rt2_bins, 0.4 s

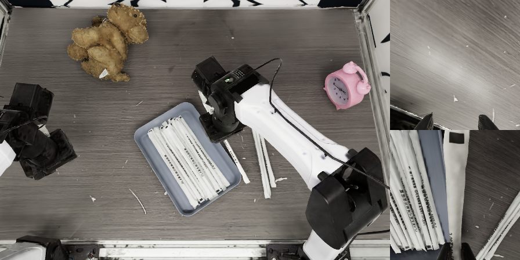R 294 -95 112, 0 2 -100, 44 -90 -1, 8. L 216 282 121, -2 0 -100, 55 -84 -1, 40. Camera 52 -29 843, 32 0 -95, 0 -100 0

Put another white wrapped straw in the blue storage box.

0 123 160 113 128 128 145 237 128 128 128 128 128 128 133
